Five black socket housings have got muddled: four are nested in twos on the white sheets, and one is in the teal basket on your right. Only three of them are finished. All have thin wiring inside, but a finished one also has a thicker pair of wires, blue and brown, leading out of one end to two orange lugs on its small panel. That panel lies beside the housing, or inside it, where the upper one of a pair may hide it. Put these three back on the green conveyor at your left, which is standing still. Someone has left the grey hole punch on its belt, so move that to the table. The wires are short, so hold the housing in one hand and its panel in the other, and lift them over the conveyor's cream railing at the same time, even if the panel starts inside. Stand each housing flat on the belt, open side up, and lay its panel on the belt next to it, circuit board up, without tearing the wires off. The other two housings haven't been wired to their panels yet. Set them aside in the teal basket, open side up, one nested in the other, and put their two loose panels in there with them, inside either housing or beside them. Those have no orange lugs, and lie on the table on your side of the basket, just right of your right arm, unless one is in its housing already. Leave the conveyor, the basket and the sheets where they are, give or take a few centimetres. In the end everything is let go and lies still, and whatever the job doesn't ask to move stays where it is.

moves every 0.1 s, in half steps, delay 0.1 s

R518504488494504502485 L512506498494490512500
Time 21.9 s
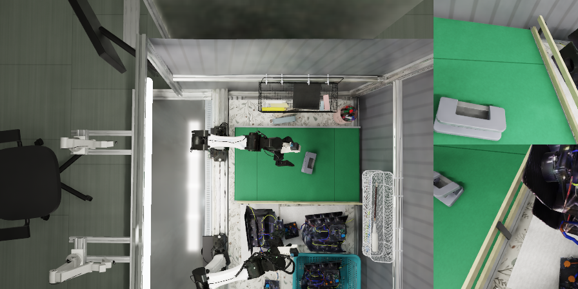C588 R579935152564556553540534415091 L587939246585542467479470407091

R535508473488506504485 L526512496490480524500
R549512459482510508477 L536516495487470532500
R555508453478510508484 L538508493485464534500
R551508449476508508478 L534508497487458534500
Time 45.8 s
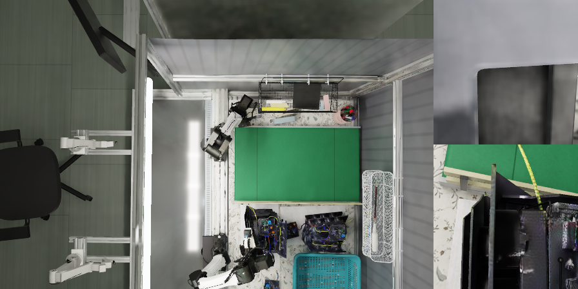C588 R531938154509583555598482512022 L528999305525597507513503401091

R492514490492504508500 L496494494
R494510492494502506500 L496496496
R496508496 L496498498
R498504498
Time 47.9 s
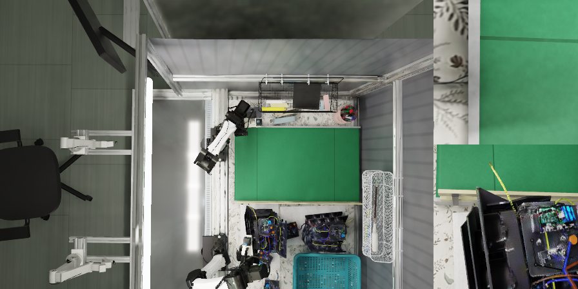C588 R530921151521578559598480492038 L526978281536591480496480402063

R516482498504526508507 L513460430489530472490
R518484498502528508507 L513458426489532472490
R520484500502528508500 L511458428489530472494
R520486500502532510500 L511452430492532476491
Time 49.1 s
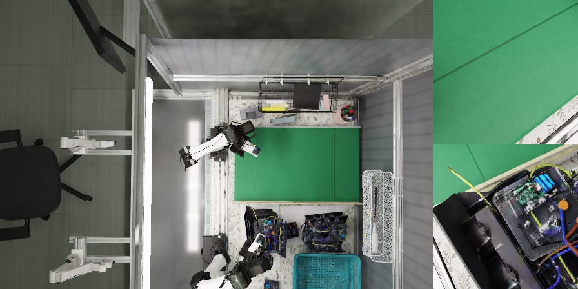C588 R536921152524585547588502452051 L524957246532579448441474424040

R524482506504532498500 L537442471516518480500
R526482508504532500500 L545442471516514478500
R526482510504532500500 L549438463514516474500
R528482509506534500500 L553432457509512470500
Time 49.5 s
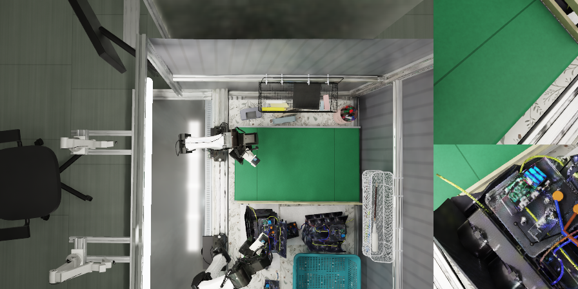C588 R537922153526587542579506439051 L523947238525580446426480436040

R526484510506534498500 L555432453507510468500
R526484510506534498500 L555430445503512466500
R524482510506528496500 L557442459501504468500
R526482512506528496500 L557442451497504468500
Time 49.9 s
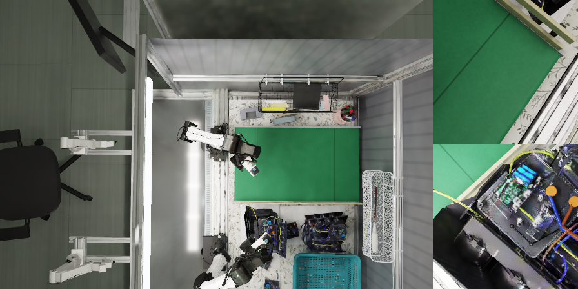C588 R538923154528588538570509429051 L524940230523580445418485444040

R526482512506530496500 L551438441495506466500
R526482514508532496500 L549428423493514462500
R524482510508526496500 L551436437491508464500
R524484512508528496500 L551438433489506464500
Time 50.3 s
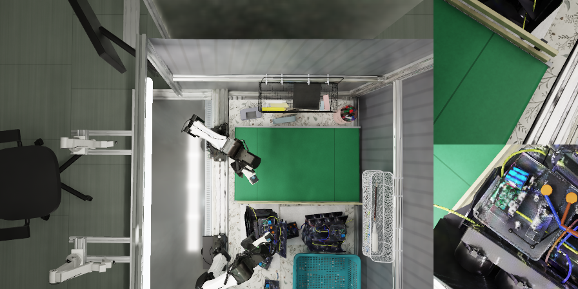C588 R540923155529589535562511422051 L524934222521579443412490454040

R524484514506528496500 L545438423489508462500
R522486516506532496500 L540432407487514460500
R522486512506526494500 L545438423485508462500
R522486510506528496500 L545440421483506462500
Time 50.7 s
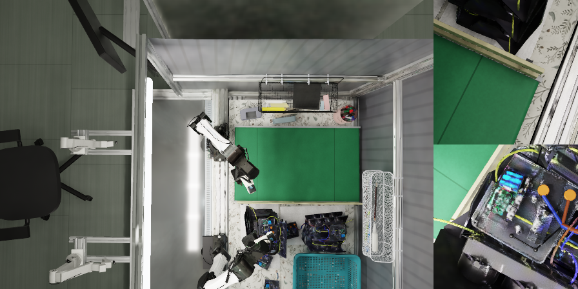C588 R541924157530590531552512416051 L524931212520578441407496463040

R522486512506530496500 L536442411483508462500
R522490516506534496500 L528436395481514460500
R520490510504528496500 L532436411479508464500
R520488508506528494500 L528438413477506464500
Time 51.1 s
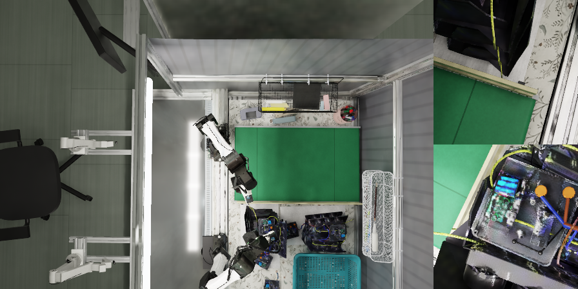C588 R542925159531591528541513410051 L523929202519578440404502473040

R520488508506526494500 L522440414477506466500
R518488510504524494500 L514436410475508466500
R518488508504524494500 L518438416475504468500
R518486506504520494500 L523442432475500472500
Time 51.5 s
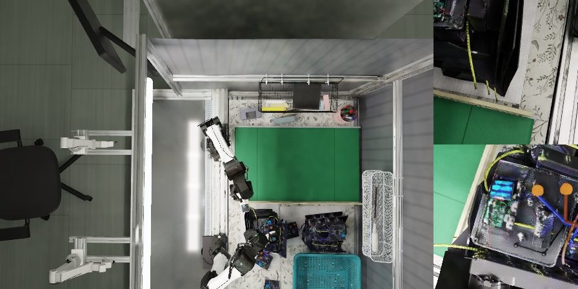C588 R543926160533591525532514406051 L521928193518576438402508481040

R516486504504516492500 L523442440476500474500
R514484502504514492500 L521444444474498476500
R514486504504512492500 L519444444476500478500
R514486504504510492500 L519446446476498480500
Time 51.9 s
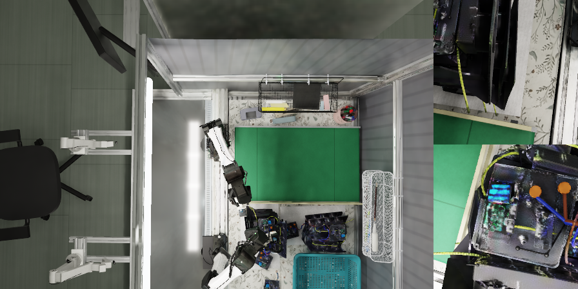C588 R543926160534591523526515404051 L520927188519575436402512484040

R514486504502510492500 L521446448476498480500
R514486504502508492500 L519448450476498480500
R516486504502508492500 L517448452476498480500
R516486502502508492500 L519446452476498480500
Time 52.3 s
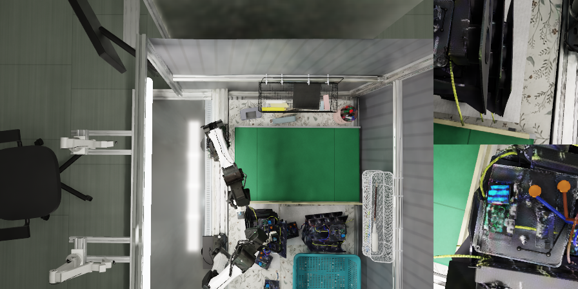C588 R543926160535591522522515404051 L518926186519574436402513487040

R514484502502506492500 L521448456476496482500
R512486502502504492500 L523448460476496482500
R508492502 L523448464476496484500
R504498502 L523450466476496484500
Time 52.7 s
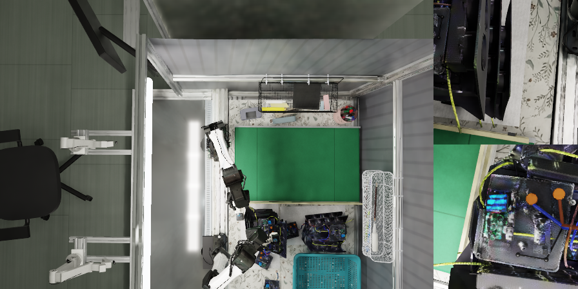C588 R545925160538590521521514403051 L518926185519574435402514487040

R502498504 L523450466476496484500
R502498504 L523450466476496484500
R502498504 L521452468478496484500
L517460472480498488500
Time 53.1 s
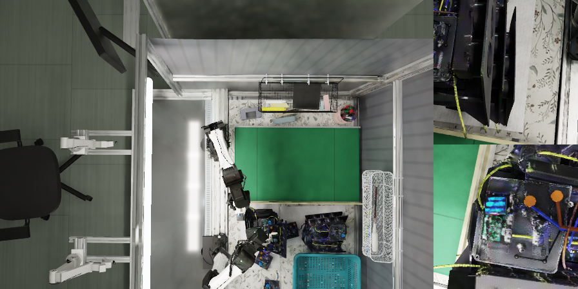C588 R545925160538590521521514403051 L520924183522571433403517485040

L512470478486498492500
L508482484490500494500
L504490490494500496500
L502496494
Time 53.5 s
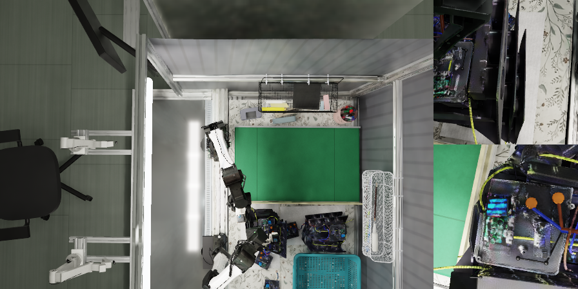C588 R545924160539590522521514403051 L522920180526565429403519483040

hold
L498504500
L498506502
L498506502
